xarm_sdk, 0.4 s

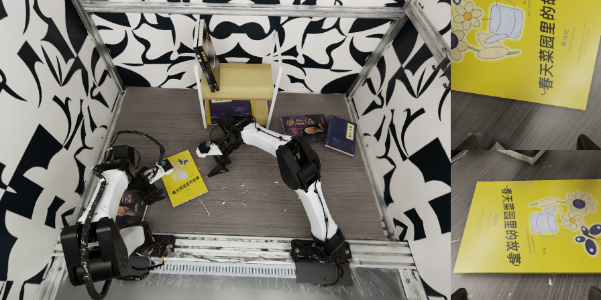R 295 114 61, -40 71 -59, 88 48 -2, 90. L 189 283 67, 17 -34 -92, -79 -61 8, 77. Camera -125 38 904, 50 0 -86, 3 -100 2
right.set_servo_cartesian([295.5, 114.3, 61.3, -178.1, -54.1, 116.9])
right.set_gripper_position(845)
left.set_servo_cartesian([188.7, 283.4, 67.0, 175.1, -22.0, -50.5])
left.set_gripper_position(720)

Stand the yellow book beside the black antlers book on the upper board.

right.set_servo_cartesian([296.8, 118.9, 32.4, -178.0, -53.9, 116.8])
right.set_gripper_position(850)
left.set_servo_cartesian([195.0, 291.7, 35.1, 180.4, -20.4, -53.7])
left.set_gripper_position(724)
